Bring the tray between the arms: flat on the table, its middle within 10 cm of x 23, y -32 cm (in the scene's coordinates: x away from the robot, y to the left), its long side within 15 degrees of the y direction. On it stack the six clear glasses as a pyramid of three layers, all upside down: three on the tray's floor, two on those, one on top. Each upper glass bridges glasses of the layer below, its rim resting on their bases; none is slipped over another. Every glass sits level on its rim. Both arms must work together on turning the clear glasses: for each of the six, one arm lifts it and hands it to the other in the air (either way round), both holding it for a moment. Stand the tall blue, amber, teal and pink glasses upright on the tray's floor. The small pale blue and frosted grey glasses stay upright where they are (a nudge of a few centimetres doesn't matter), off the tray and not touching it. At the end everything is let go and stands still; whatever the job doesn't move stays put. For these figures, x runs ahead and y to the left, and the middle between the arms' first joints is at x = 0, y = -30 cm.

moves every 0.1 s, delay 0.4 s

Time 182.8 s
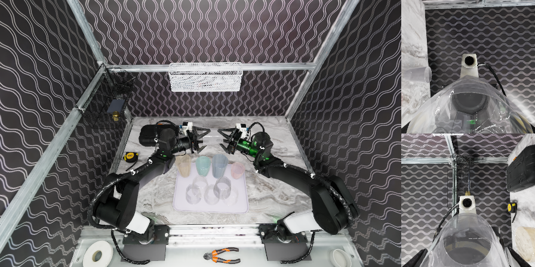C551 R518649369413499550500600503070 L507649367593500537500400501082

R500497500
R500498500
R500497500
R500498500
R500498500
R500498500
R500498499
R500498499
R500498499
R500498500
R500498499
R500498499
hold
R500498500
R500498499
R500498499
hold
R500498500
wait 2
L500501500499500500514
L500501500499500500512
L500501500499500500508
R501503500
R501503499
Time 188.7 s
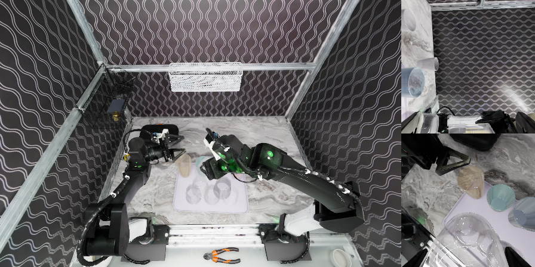C551 R504643327449576541578520559070 L479649357593500537500400501094

R518523493500499481500
R519520496499500483500
R519518498499500485500
R518517497499500485500
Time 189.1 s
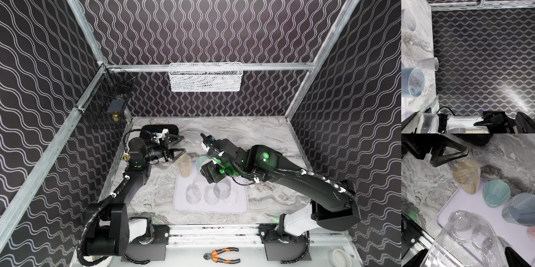C551 R504645325455579542578512561070 L479649357593500537500400501094

R517517497498500486500
R516517497498500486500
R515516497498500488500
R514512497498499490500
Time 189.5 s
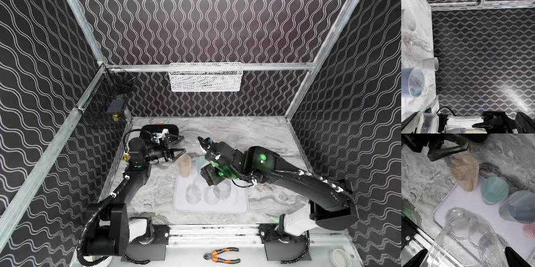C551 R505646324458580543579508561070 L479649357593500537500400501094

R512508496499499493500
R509505497499499495500
R505503498
R502502499
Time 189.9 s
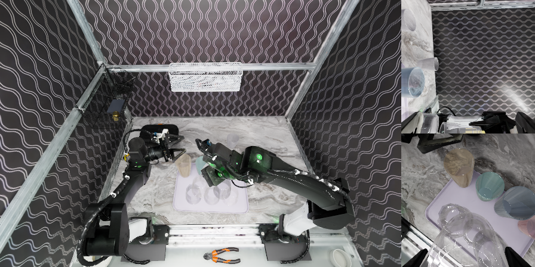C551 R507649324464583543579503561070 L479649357593500537500400501094

hold
hold
hold
R498507500
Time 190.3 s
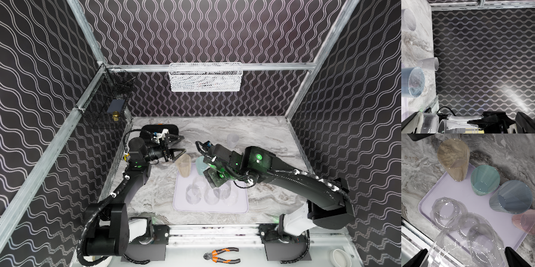C551 R509650323468585542579500562070 L479650357593500537500400501094

R498515500
R498520500
R498518500
R497508501502501504500
R497507500502500504500
R497506500
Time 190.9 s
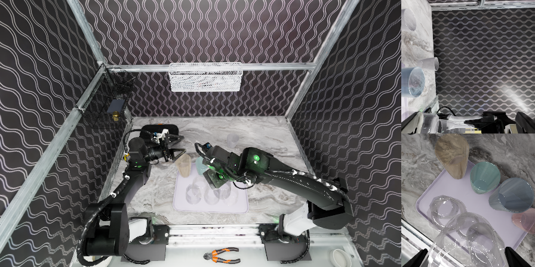C551 R509656323471587540579497562070 L479650357593500537500400501094

R498506500
R499506500499500500517
R500506500499500500517
R500505500499500500511
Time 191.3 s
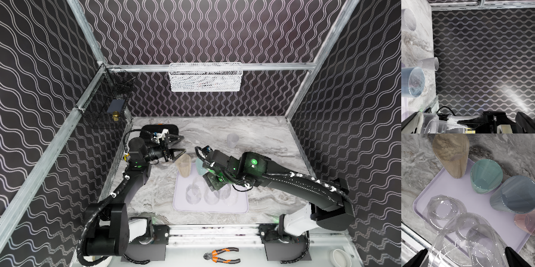C551 R509657323468585542579499562070 L479650357593500537500400501094

R500504500
hold
hold
R510487492499501498500
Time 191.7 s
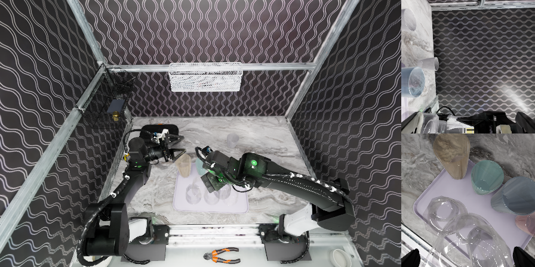C551 R508658323468585542579499562086 L479650357593500537500400501094

R520476484498502496500
R531469481500502498500
R539468482503503500500
R540478487504504500500
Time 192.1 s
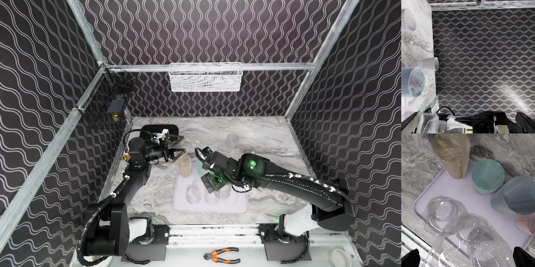C551 R508659323468585542579499562086 L479650357593500537500400501094

R543482491506504502500
R544488494508503503500
R538492496508502502500
R537488498510502505507
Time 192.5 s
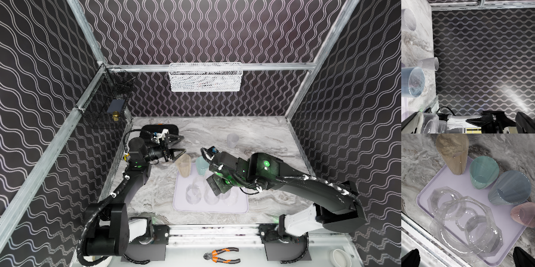C551 R515650318467584543578499562086 L479650357593500537500400501094

R532489501511502506507
R530492502511501506500
R522491503509501505500
R516491504509500505500
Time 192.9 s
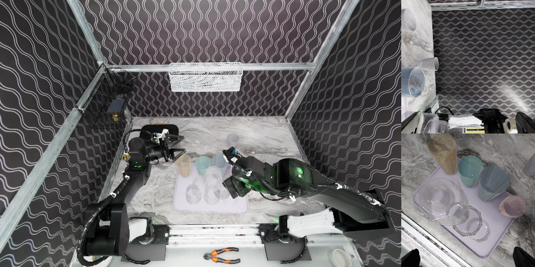C551 R527646315463579549579499561088 L479650357593500537500400501094

R512493505508500504500
R511496504507500503500
R510494504506501503500
R509494504506501503500
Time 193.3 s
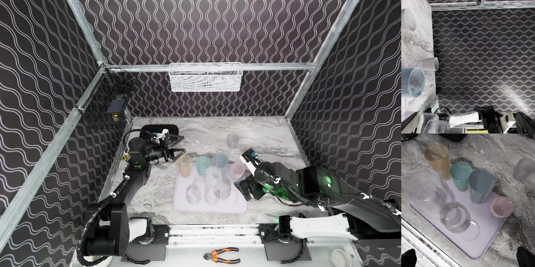C551 R537643315458572555580500560093 L479650357593500537500400501094

R508495504505501502500
R508496504505501502500
R509495504505501502500
R506497505504501502500
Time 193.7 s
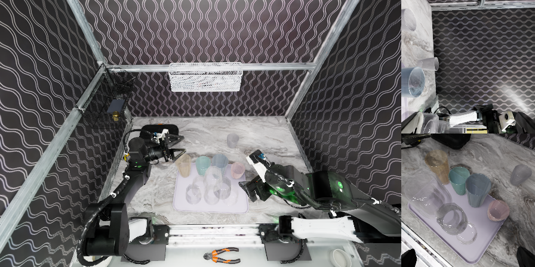C551 R541642314455568558579500562093 L479650357593500537500400501094

R504497505503501501500
R501497504
R498498503
R498498502
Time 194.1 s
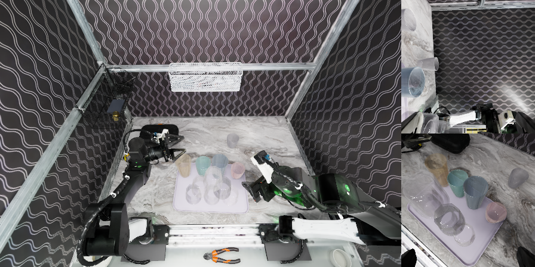C551 R544642314453565560578499562093 L479650357593500537500400501094

R498498502
R499499502
R499499502
R500498501
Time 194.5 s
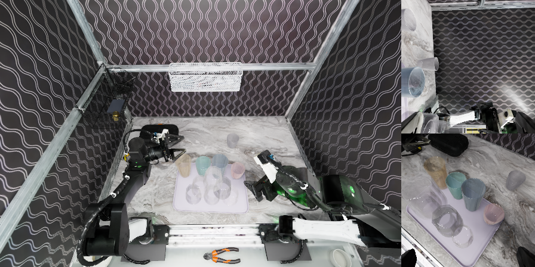C551 R545641315452563561579500562093 L479650357593500537500400501094

hold
hold
hold
hold
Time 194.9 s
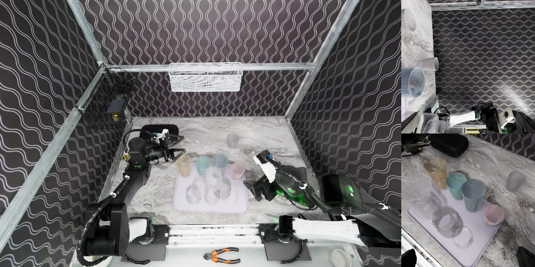C551 R544641315452563562579499562093 L479650357593500537500400501094

hold
hold
hold
hold
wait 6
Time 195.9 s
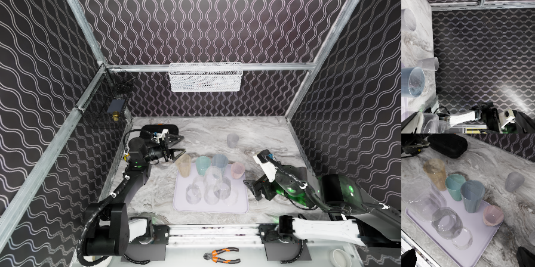C551 R544641315453562562579499561093 L479650357593500537500400501094

done
